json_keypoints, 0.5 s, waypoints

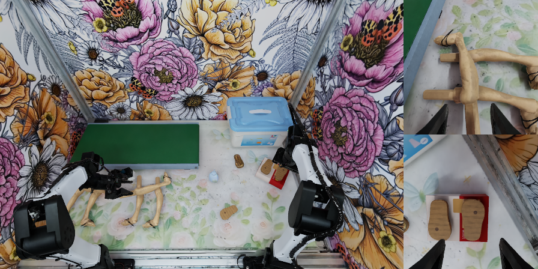R 368 -424 130, 28 -18 -94, -54 -84 0, 64. L 282 252 104, 15 -65 -75, -98 -20 -3, 51. Camera -104 -49 901, 65 -1 -76, -1 -100 0
{"right": {"points": [335.2, -402.0, 243.4, 391.1, -388.2, 130.0, 345.4, -458.8, 130.1]}, "left": {"points": [263.1, 330.1, 193.7, 247.0, 245.3, 103.1, 316.5, 259.4, 105.3]}}

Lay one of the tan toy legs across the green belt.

{"right": {"points": [334.5, -402.7, 242.9, 389.0, -388.6, 129.0, 343.0, -458.4, 129.1]}, "left": {"points": [261.8, 329.8, 194.1, 244.6, 242.8, 106.0, 313.3, 256.7, 106.8]}}
